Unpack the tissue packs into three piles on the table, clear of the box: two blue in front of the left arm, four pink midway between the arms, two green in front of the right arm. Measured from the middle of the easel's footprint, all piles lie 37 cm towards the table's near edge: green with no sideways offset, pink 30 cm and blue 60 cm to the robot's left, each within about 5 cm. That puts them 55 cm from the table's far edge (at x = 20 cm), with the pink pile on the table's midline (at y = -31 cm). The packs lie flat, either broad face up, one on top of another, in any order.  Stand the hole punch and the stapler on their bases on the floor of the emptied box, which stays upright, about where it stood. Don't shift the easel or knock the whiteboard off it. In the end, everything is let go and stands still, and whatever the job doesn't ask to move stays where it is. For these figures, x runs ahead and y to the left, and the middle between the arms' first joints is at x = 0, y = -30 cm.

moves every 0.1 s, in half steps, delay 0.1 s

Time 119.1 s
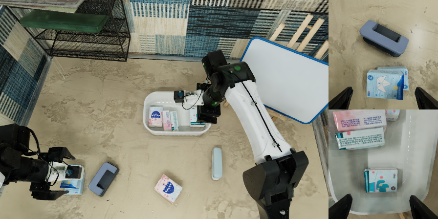C565 R533670328477597507505494600088 L432668272537593504494507400091

R492554499490498499500
R489552495490498499500
R492546497492498499500
R492528499
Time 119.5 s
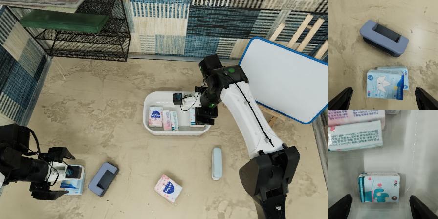C565 R533678328478597504505498600088 L432668272537593504494507400091

R492524497
R492522497496498500500
R489524495
R491526491494498501500
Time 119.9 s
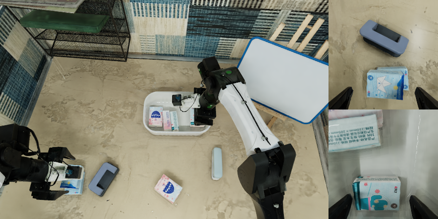C565 R533682329478598503505498600088 L432668272537593504494507400091

R491524491
R491524491
R491530489
R491528487
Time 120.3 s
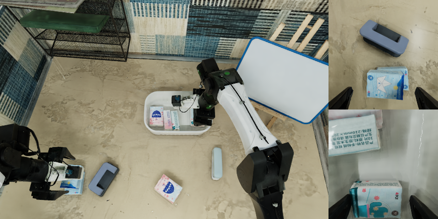C565 R532684330478597503505498600088 L432668272537593504494507400091

R491522487
R493518487
R493514487
R494514485494500499500
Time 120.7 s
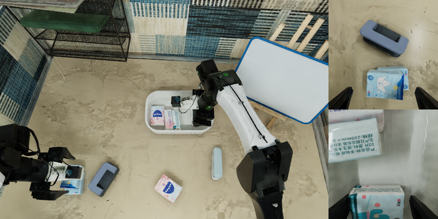C565 R532685330478597503505498600088 L432668272537593504494507400091

R494514485494498499500
R494514485494498499500
R495512486
R495508490
